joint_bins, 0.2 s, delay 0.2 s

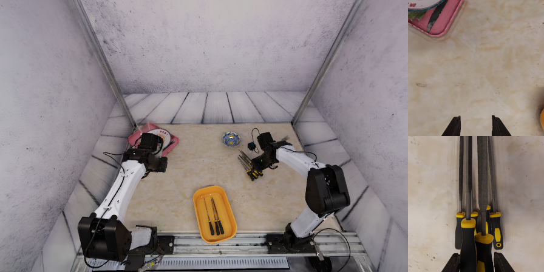R joints 14 98 69 -48 -3 -13, 343 -216 82, 21 11 -97, 44 -90 0, 29. L joints -6 74 67 -59 0 1, 293 273 187, 40 -4 -91, -12 -99 0, 28. Camera -133 60 888, 66 1 -75, -1 -100 -1

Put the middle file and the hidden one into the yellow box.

128 128 128 128 128 128 0 128 128 128 128 128 128 87
